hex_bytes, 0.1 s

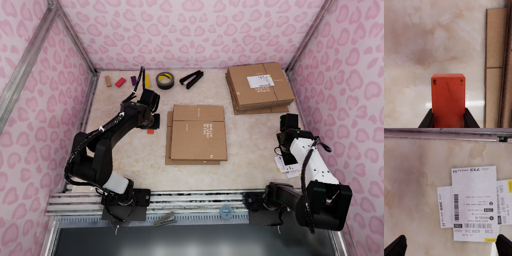R 439 850 351, 43 89 17, 13 12 -98, 94. L -178 849 476, -1 95 32, 100 1 -1, 29. Camera 941, 1 88 48, 100 -1 0

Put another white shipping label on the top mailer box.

8037FE807809805806000800800800800800800DE7
